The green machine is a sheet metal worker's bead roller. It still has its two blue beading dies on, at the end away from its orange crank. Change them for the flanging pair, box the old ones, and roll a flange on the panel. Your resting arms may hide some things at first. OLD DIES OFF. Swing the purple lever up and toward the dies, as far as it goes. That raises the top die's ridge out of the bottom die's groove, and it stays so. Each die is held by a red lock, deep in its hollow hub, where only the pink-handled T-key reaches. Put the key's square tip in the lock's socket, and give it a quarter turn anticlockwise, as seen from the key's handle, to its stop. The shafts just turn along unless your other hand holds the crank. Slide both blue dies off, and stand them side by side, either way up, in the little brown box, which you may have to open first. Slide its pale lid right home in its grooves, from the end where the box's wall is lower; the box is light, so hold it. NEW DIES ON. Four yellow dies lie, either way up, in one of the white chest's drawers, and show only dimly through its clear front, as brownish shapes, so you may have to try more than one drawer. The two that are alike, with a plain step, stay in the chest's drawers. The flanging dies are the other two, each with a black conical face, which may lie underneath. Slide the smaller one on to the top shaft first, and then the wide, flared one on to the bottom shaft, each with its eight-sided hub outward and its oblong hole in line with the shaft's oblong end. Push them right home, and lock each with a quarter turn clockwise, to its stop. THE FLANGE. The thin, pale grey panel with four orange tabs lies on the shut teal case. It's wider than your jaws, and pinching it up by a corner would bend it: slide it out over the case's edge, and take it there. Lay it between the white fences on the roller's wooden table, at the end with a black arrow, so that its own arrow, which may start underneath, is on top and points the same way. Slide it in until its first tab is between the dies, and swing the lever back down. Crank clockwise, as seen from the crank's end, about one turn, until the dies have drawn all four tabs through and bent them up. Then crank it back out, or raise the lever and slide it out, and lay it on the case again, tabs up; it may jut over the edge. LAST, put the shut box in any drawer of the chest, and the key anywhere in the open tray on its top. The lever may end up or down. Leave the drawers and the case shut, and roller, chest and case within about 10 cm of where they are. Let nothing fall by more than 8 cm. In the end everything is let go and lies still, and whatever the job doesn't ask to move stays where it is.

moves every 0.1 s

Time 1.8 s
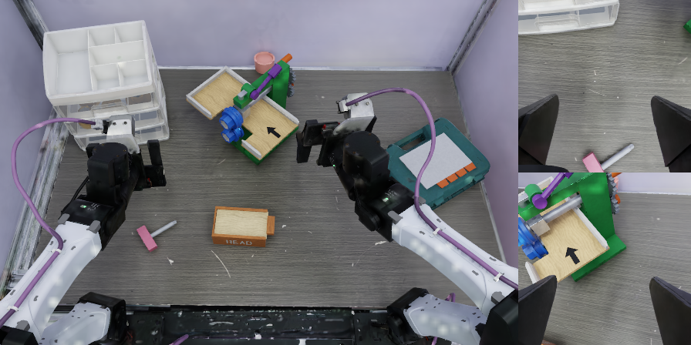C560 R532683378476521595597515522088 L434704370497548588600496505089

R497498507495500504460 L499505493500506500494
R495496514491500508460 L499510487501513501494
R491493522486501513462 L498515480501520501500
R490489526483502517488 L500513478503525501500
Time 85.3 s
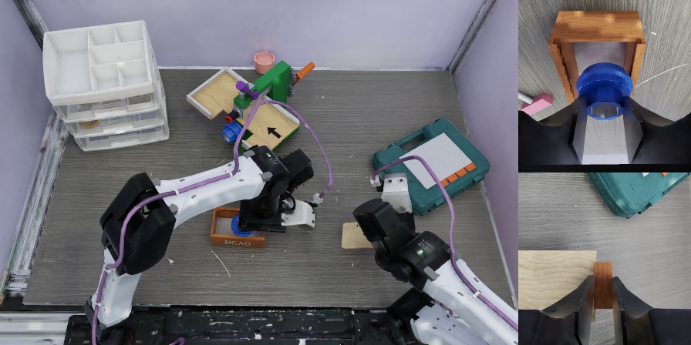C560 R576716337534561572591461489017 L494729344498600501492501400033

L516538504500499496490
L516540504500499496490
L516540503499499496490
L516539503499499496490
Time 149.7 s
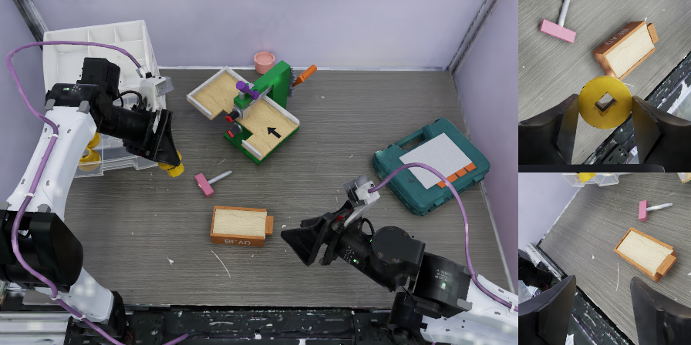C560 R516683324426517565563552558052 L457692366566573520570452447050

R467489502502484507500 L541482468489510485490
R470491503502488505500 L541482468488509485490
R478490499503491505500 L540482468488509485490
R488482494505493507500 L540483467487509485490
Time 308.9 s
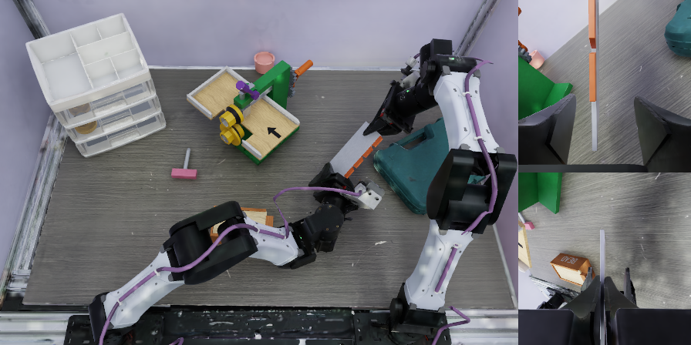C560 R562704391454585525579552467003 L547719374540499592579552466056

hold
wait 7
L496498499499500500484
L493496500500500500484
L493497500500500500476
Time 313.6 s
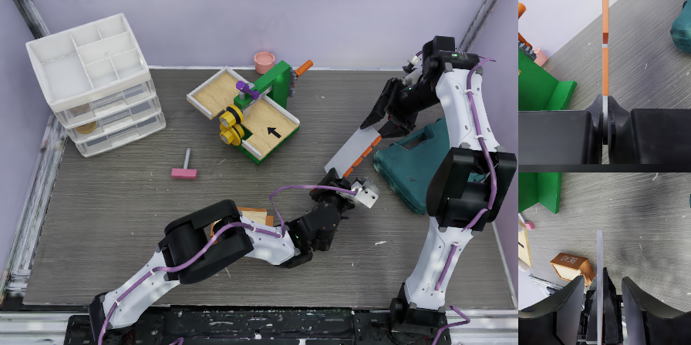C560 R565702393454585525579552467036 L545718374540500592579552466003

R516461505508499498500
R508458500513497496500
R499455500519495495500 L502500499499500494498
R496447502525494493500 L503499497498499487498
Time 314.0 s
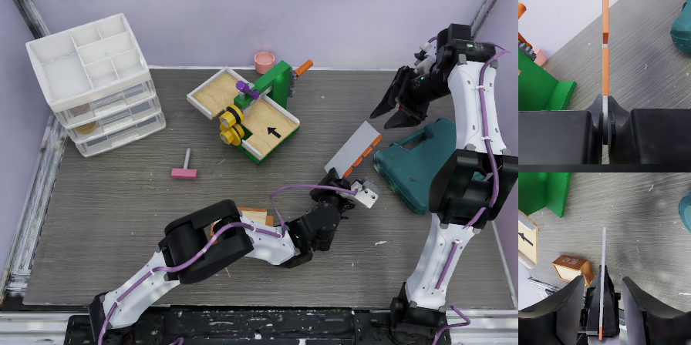C560 R568695394455584531580553472036 L545718374540499592580550466003

R495441505530495492500 L504499495497498480498
R493443506531495492500 L503501494497497476498
R494461506523496493500 L504504493496498474498
R497476507515497495500 L505508491496498473498
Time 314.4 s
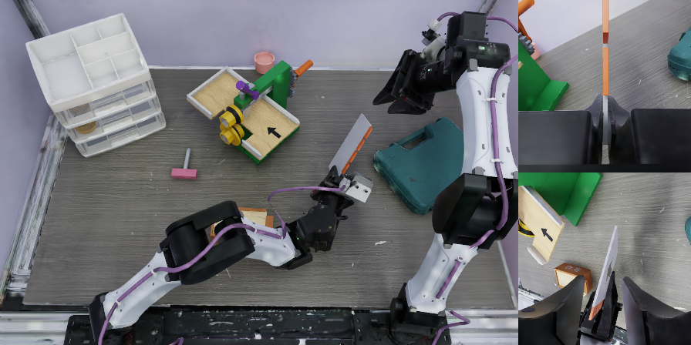C560 R566681394457577548583554488036 L545715373535492593590530469003

R500487507509499496500 L505511490495499473498
R501492505506499496500 L504510490495500473498
R501492504506500497500 L504509490495500472498
R501492504505500497500 L503508490495500472498
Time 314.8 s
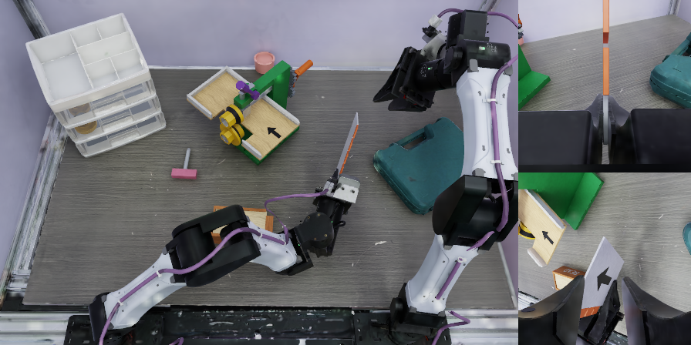C560 R566681396458576550584553490036 L546714371530485594595503470003

R500492503505500497500 L501509491495500473498
R499491501504500498500 L500510492494500474498
R499492500503500499500 L498508494492500475498
R500492499 L496507495491500475498
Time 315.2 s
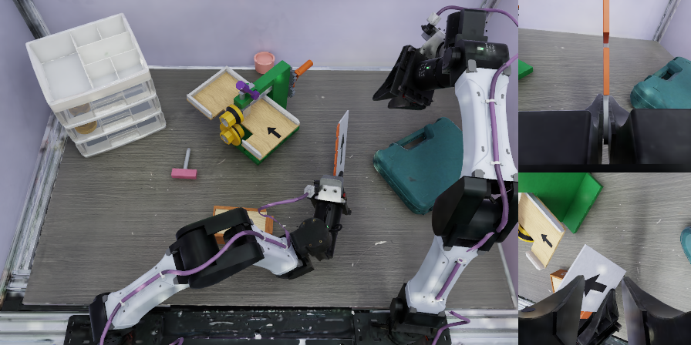C560 R566680396459575552585552492036 L545712370524481595592474472003

R501495499 L494508496489499477498
R500497500 L492505497489499477498
L491500498489498477498
L490493498489498476498
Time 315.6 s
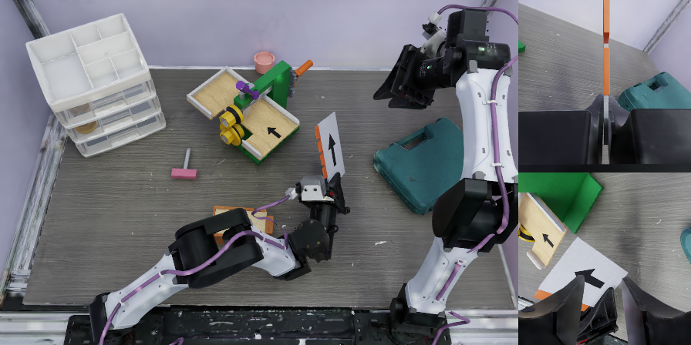C560 R566679396459575552585552492036 L543713370517484597583450477003

L489489499490498476498
L487489499490497477498
L486492500491497478498
L486496500491497479498
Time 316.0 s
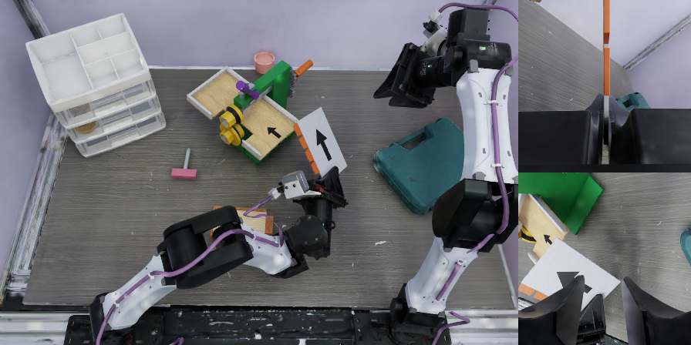C560 R566678396459574553585552493036 L540706369510487599566426484003

R500502499 L485498501491496479498
R500502499 L484498501491496479498
R500502499 L482497501492495479498
R500502499 L480496502493495479498
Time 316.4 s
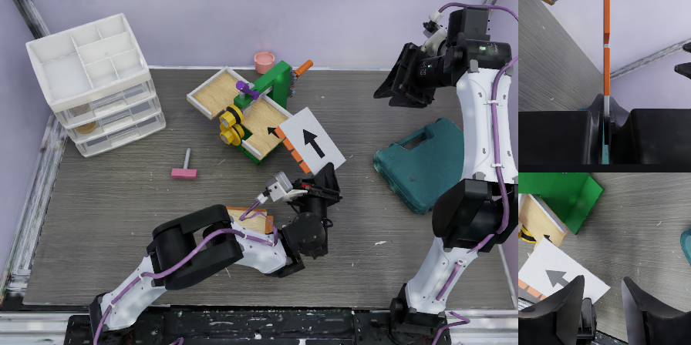C560 R566678396459574553585552492036 L536702369503491600544411490003

R500502499 L478499504494495480498
R500502500 L478504506494495483498
R500502500 L481508507495496489498
L484513508495497496498
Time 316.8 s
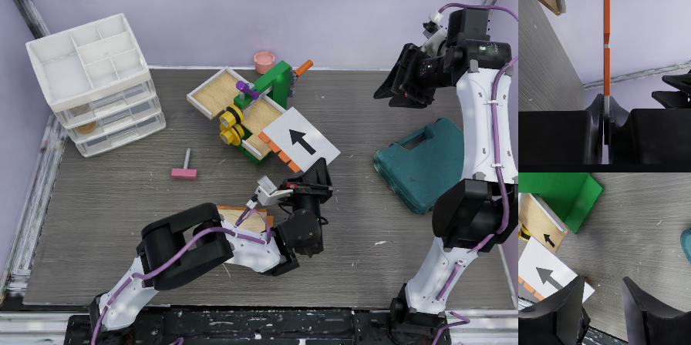C560 R566679396459575553585552492036 L531699370496493600522403494003

L488517508496498501498
L489519508496499505498
L490519508496499506498
L490520508496500507498
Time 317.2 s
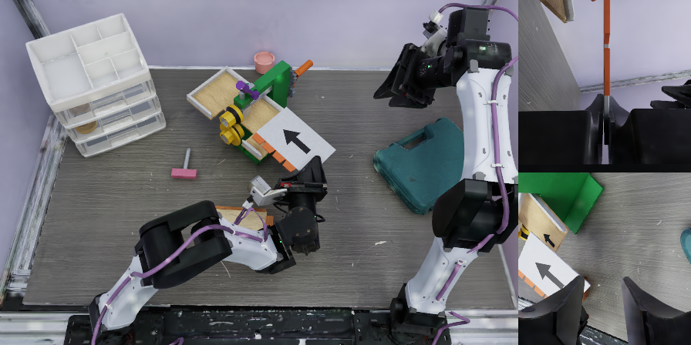C560 R566679396459575553585552492036 L529701371494494600517402496003

L491520508496500507498
L493519506496501508498
L496517504497501508498
L497515503497502508498
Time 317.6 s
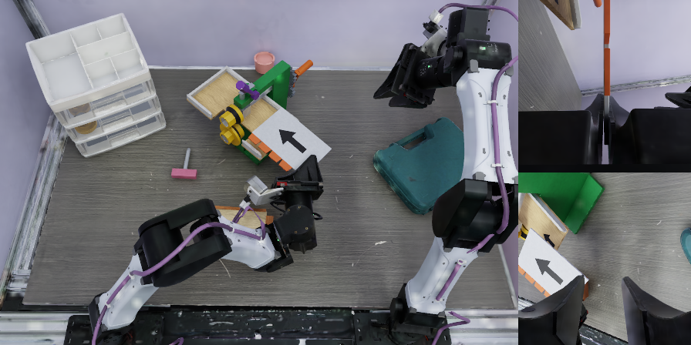C560 R566679396459575553585552492036 L527702372493495600516401496003

L498515502497502509498
L498515502497502509498
L499514502497502509498
L499512502497502508498
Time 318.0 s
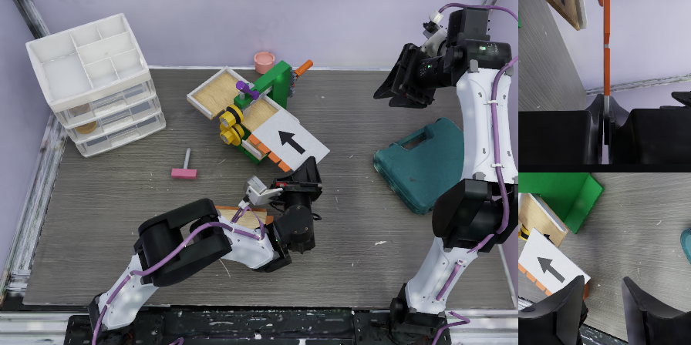C560 R566679396459575553585552492036 L526704373494496600520402498003

L500508501498501506498
L500503500499501503498
hold
L500498500
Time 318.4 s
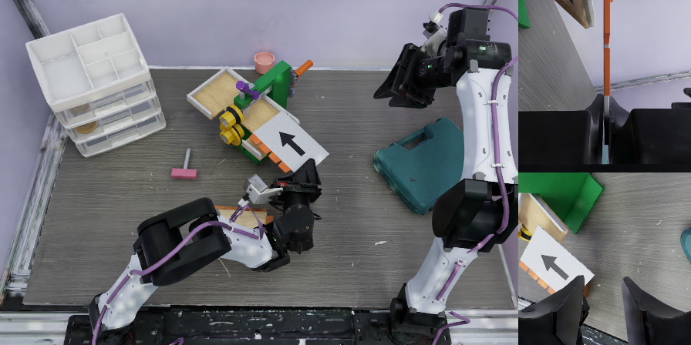C560 R566679396459575553585552492036 L527706373496498600524403499003

L500497500
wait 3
L498504502
L497509503499499499498
L497513505
L497516507
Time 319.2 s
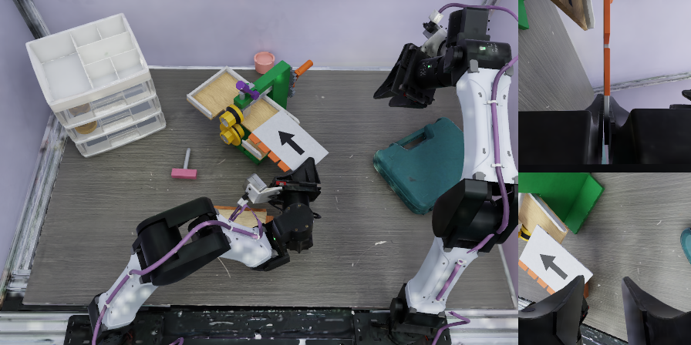C560 R566679396459575553585552492036 L526706374495498600523403499003

L499517508
L503518509
L506518509
L508518510
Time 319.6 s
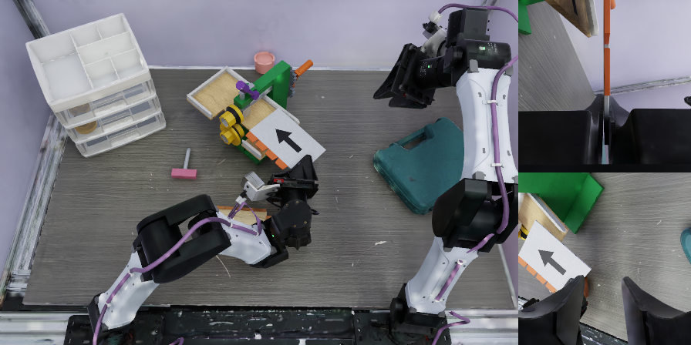C560 R566679396459575552585552492036 L525707376494498600523403499003

L509516509
L508513507
L507513504
L506514502
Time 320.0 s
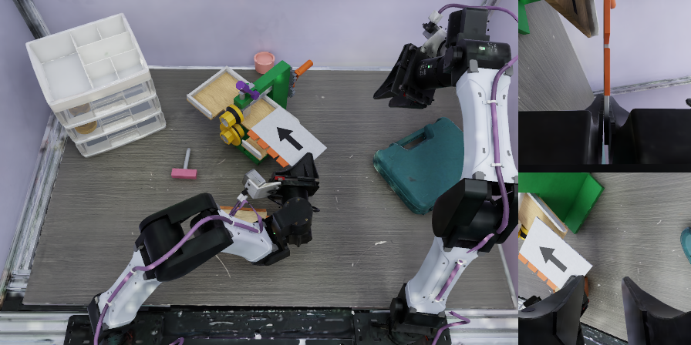C560 R566679396459575552585552492036 L526707377494498600522402499003

L506514502
L506514502
L505513502
L502508502500500496498
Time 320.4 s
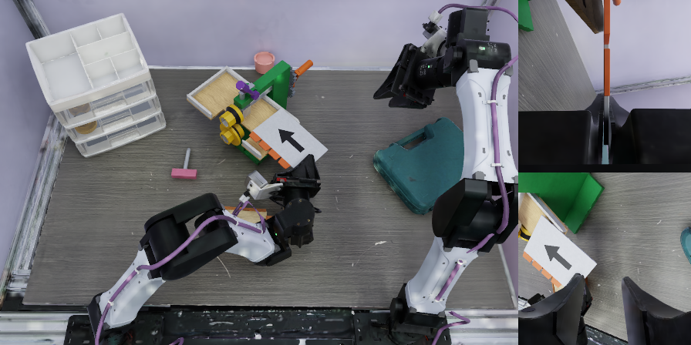C560 R566679396459575552585552492036 L527709378494498600522402499003

L500503502500500492498
L499503502500501489498
L498503502500501487498
L497503503500502486498
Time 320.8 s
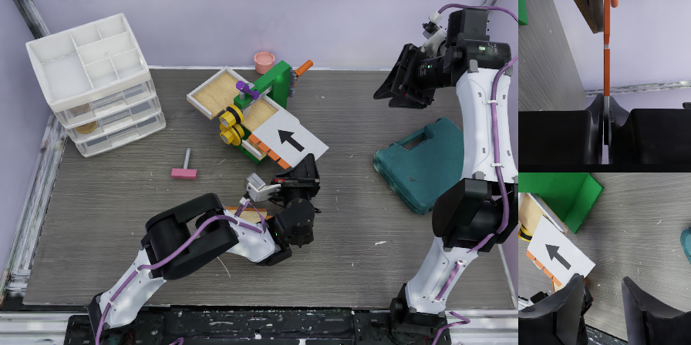C560 R566679396459575552585552492036 L527709378494498600511401499003

L495504503500502486498
L496505502500502490498
L496506501499502494498
L497508499
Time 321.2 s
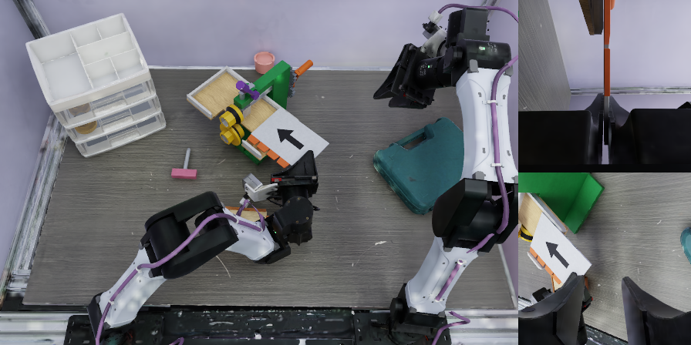C560 R566679396459575552585552492036 L527708379495498600500400498003

L497508498
L496508498
L496508498
L496509498499500503498
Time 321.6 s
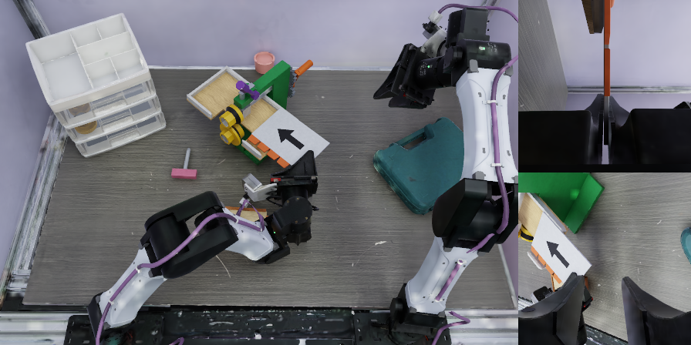C560 R566679396459575552585552492036 L527708379496498600497400498003

L496508498499500503498
L497508499499499504498
L497507499498499504498
L498507500498498504498
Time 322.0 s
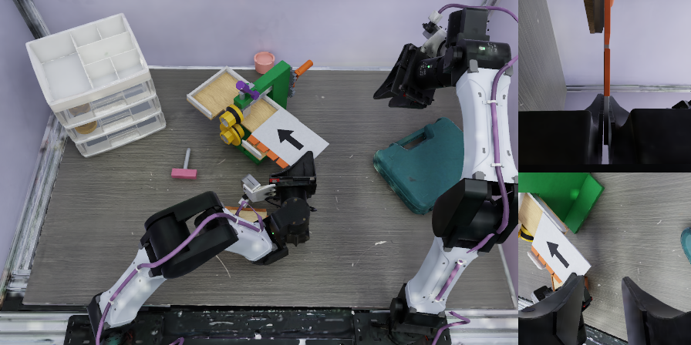C560 R566679396459575552585552492036 L526708379497498600497400497003

L498507500498498504498
L498506500499499503498
L499506500499499503498
L499505500499499503498
L499505500499499503498
L499505500499499503498
L499505500499499503498
L499505500499499503498
L499505500499499503498
L499505500499499503498
L499504500
L499504500
L499503500
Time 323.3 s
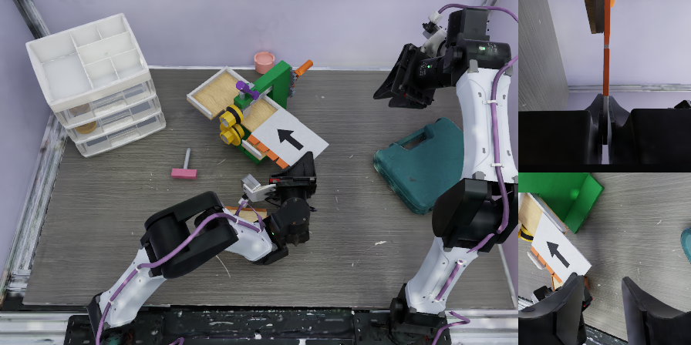C560 R566679396459575552585552492036 L526709379497498600498400498003

L499503500
L499503500
L499503500
L499502500
L499502500
L499502500
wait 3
L498502498
L497502497
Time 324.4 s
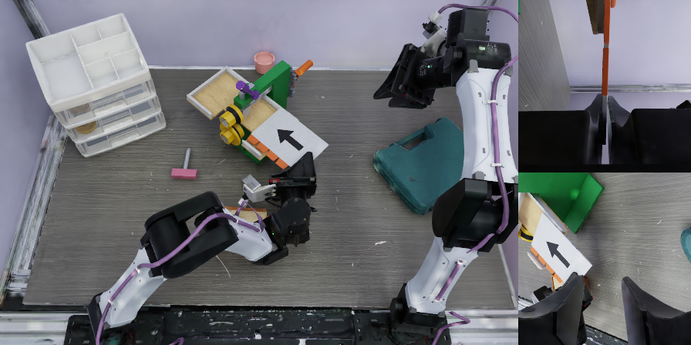C560 R566679396459575552585552492036 L526709379496498600499400498003

L496503495499500499498
L494503495
L494503495
L499496497501501496498
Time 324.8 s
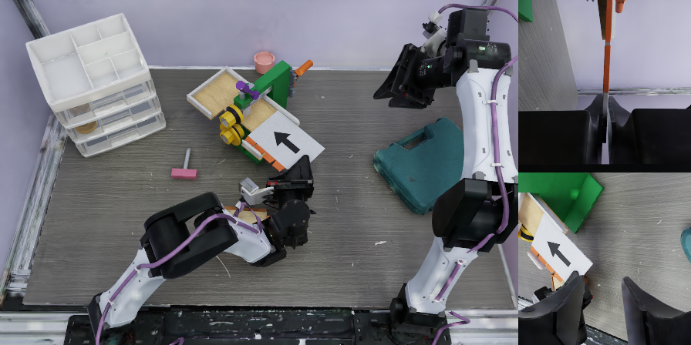C560 R566679396459575552585552492036 L524711378494500600502400500004

L500494498501502496498
L500494498501502496498
L498494501501502495498
L496493503501502495498
L494493506501502495498
L493493507501502495498
L491493509501501495498
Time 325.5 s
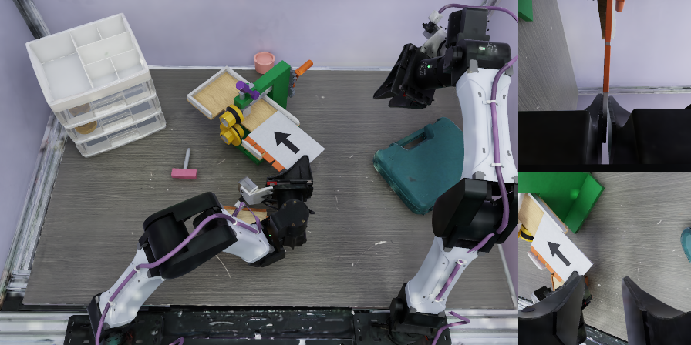C560 R566679396459575552585552492036 L524711378495500600503400500004

L490492511501501495498
L489492512501501495498
L488492514501500495498
L487492516501500495498
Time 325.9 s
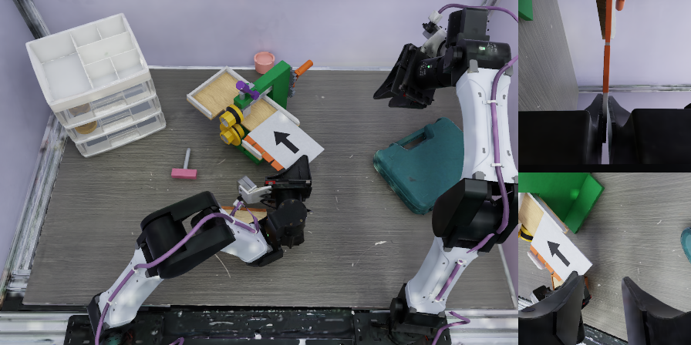C560 R566679396459575552585552492036 L524711378497500600503400500004

L486492517501499495498
L488492515501500495498
L489493513501500495498
L491493511501500495498
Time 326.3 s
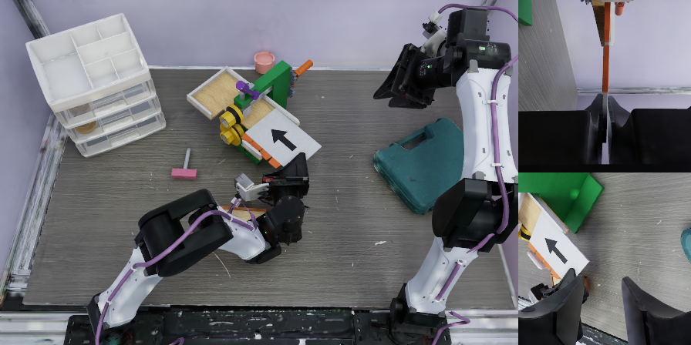C560 R566679396459575552585552492036 L522711379496500600502400500003

L492493510501500495498
L492494510501500496498
L492494510501500496498
L493494509501500496498
L494494508501500496498
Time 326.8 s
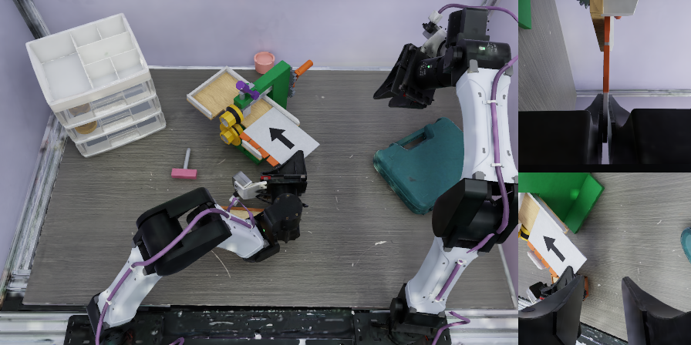C560 R566679396459575552585552492036 L521711381496500600501400500003

L496495506501500497498
L499496503
L502496499
L503496498
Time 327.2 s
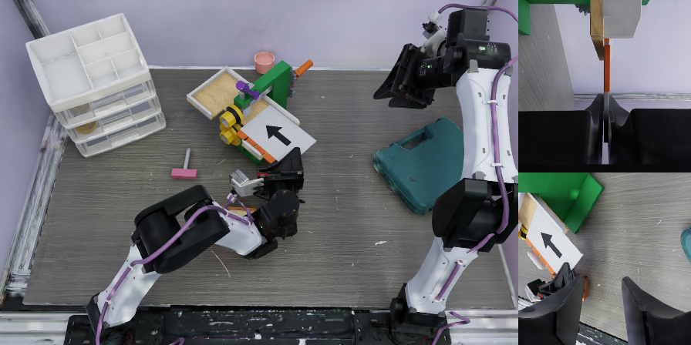C560 R566679396459575552585552492036 L519710383495500600500400500003

L503496498
L503496498
L503496498
L503496498
L503497498
L502497499
L502497499
L500496501
L498496504
L496496506
L494496509
L491495511
L490495512
L489495512501500500498
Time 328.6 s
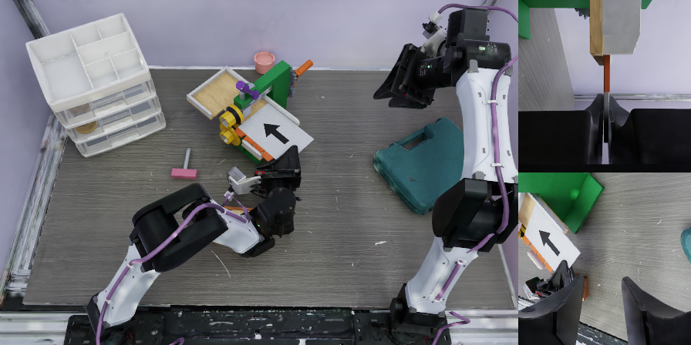C560 R566679396459575552585552492036 L518710384495500600500400500003

L490495512
L492495510
L492495509500501501498
L492495509
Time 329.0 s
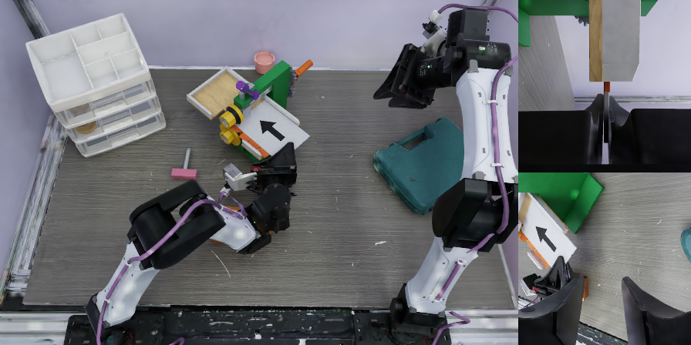C560 R566679396459575552585552492036 L516710386496500600500400500003

L493495508
L494495508
L494495507
L494495507
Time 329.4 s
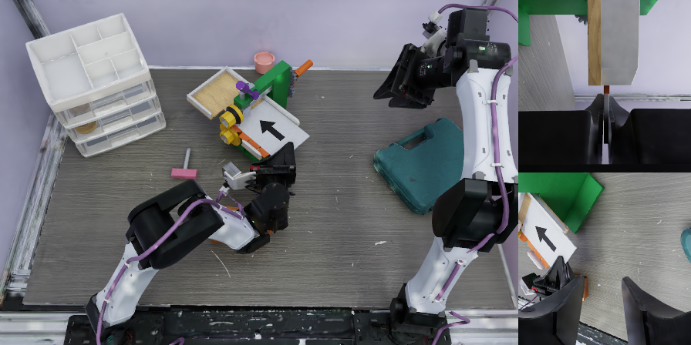C560 R566679396459575552585552492036 L516710386497500600500400500003

L493495507
L493495507
L494495507
L495495505
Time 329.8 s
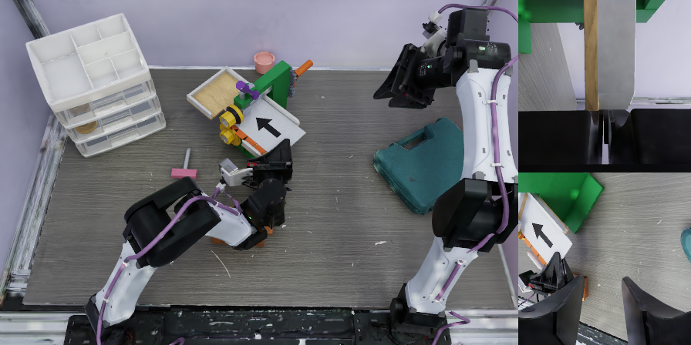C560 R566679396459575552585552492036 L513710389496501600501400501003

L501496499
L504496496
L504497496
L504497497
L504497497
L503497497
L503497497
L502497498
L501497499
L501497499
L501497499
L501497499
L501498499
L501498499
L501498499
L501498499
L501498500
L501498500
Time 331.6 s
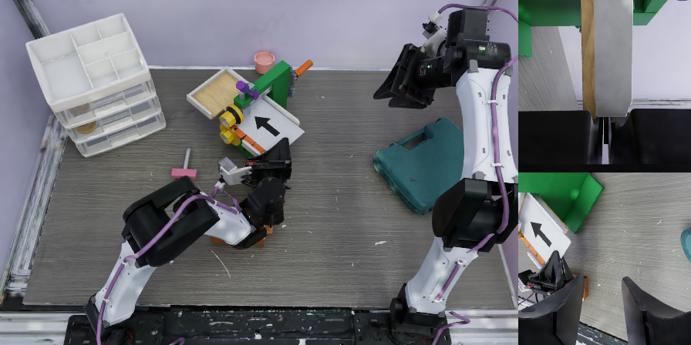C560 R566679396459575552585552492036 L513710389496501600502400501003

L501498500501500499514
L501498500501500499509
L501498500501500498507
L502497502501502497500
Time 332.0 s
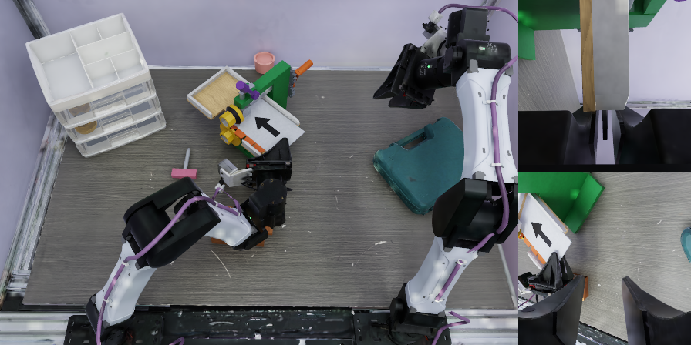C560 R566679396459575552585552492036 L512710388493501600504400501012

L503497502501502497500
L503497502501502497500
L503497502501502497500
L503497501501502497525
L503497501501502497525
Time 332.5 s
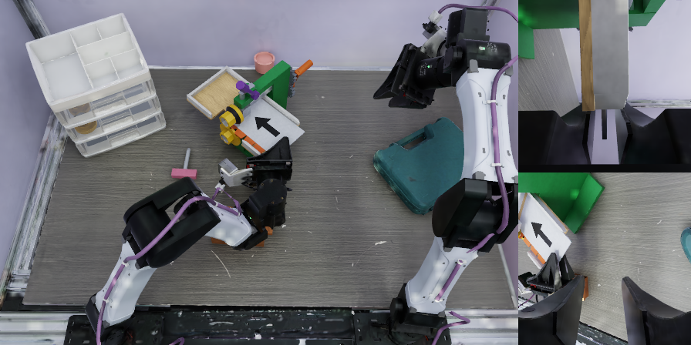C560 R566679396459575552585552492036 L513710388494501600504400501027

L503498501501502497517
L502499501
hold
hold
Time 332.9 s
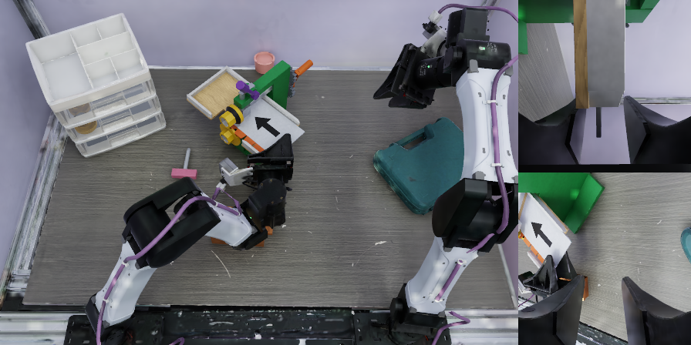C560 R566679396459575552585552492036 L514709388496500600501400500036

L499502501
L499503501
L498503501
R490500498506499496500 L505503491499502501500
R480500497512499493500 L511503482499504502500
R469497494518499489500 L515500471498507503500
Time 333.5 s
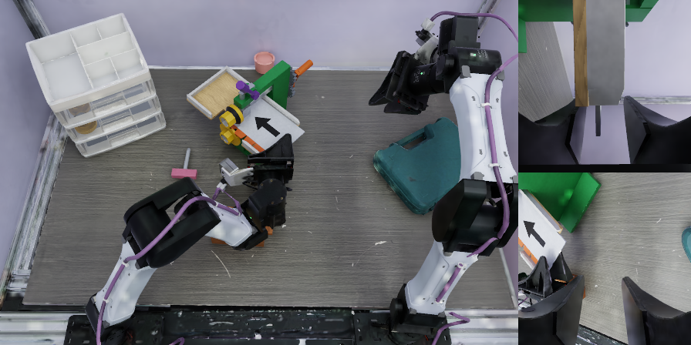C560 R563685394460576551586550493036 L515709387497500600501400500036

R462483496526500486500 L516498462497510504500
R464473502531501485500 L504491458495512505500
R468473506533503485500 L492480459494512506500
R471478509532504485500 L481475462492512505500
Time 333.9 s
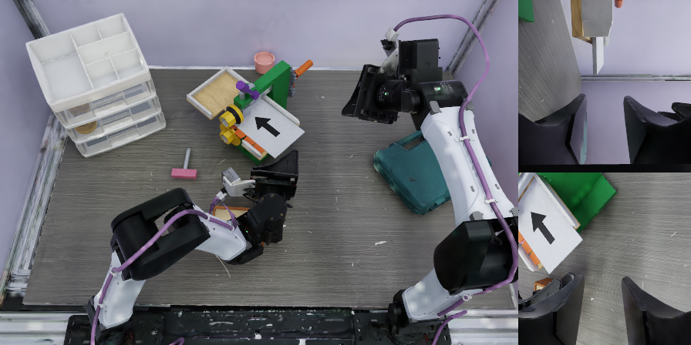C560 R548683390466568565592538509036 L517706376508504600505400503036

R472483510531505485500 L478479462491512506500
R471482510531506486500 L475495462489512508500
R472478509532506486500 L475510460488512511500
R473475508532507487500 L474520459487512512500
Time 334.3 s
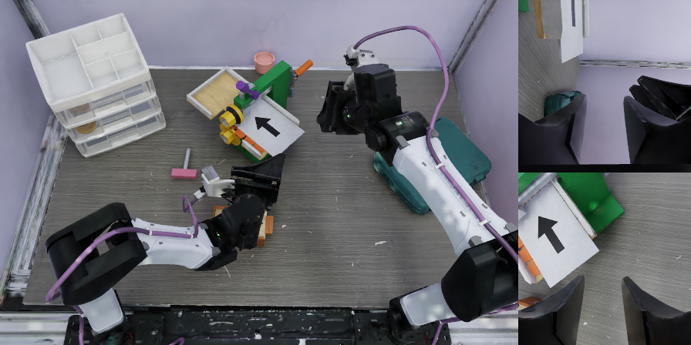C560 R535686388472557577596523518036 L509698367518510598507401509036

R474472508533507487500 L473524459487512511500
R474471508533507487500 L472526460488511510500
R474472506533506487500 L471528461488510510500
R475471505533507487500 L470533465488509510500
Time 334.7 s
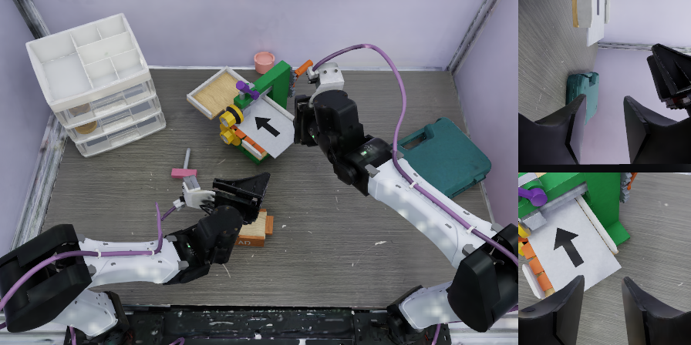C560 R523685387476540589597504524036 L501701357527520594513402517036

R475471504533507488500 L468536468488508510500
R474472504532507488500 L464538481488505511500
R473476504531507488500 L461538493488502512500
R472480502530507487500 L462534510489498512500
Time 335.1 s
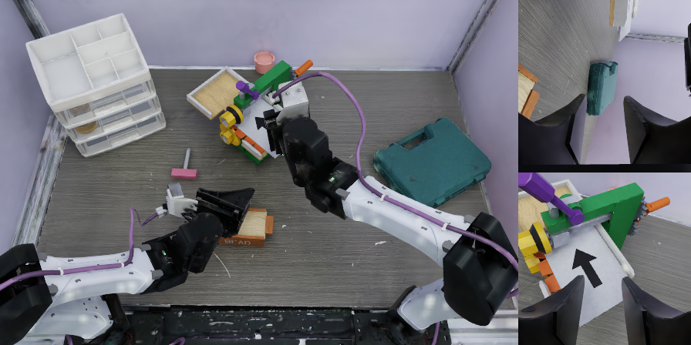C560 R510683385478518596596485525036 L492707352530530590519405526036

R471480500530507488500 L463532519491496511500
R471478498530506489500 L466531522492496511500
R472476497530506490500 L468528522493496511500
R485476497523506494500 L477524512495498510500
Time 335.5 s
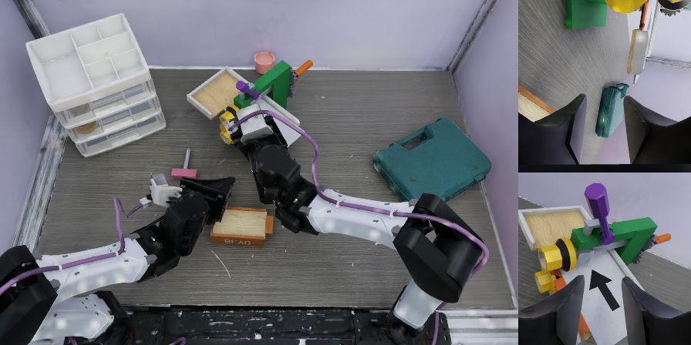C560 R498684385478497597592466520036 L481712361522538590521408534036

R489475500520506496500 L480520510495499509500
R492475502517505497500 L481516510496499507500
R489478503516505497500 L478515513496498507500
R489481502512503498500 L484512509497498507500
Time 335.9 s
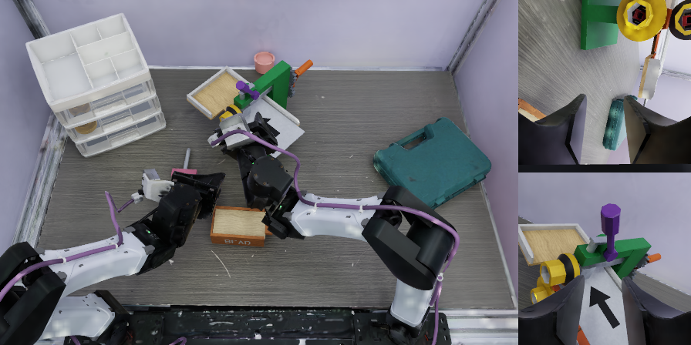C560 R494683386479485597589457513036 L476716366517542589524410538036

R492478505509503500500 L488509506498500506500
R497476507507503503500 L490507505499500505500
R498477510505502504500 L488505507499499505500
R499484511504502503500 L488505506499499504500
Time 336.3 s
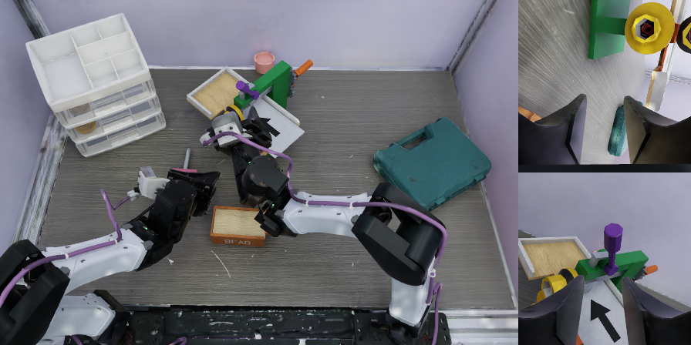C560 R491679387479480596590457510036 L473718367515544588525412540036

R499489511502502501500 L490503506499499504500
R499490512 L491503506500499504500
R500489513 L491503506500499504500
R500490512 L492503505500499504500
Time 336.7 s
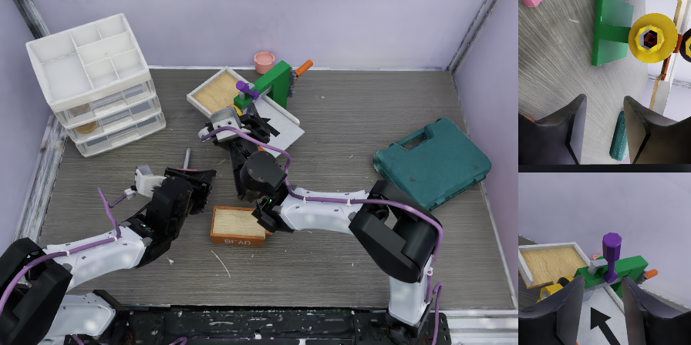C560 R491677389480479596590458509036 L471719369514546588526413541036

R500493509 L493501504500499503500
R500496507 L496499503
R500497505 L497498502
R500497505 L497499501
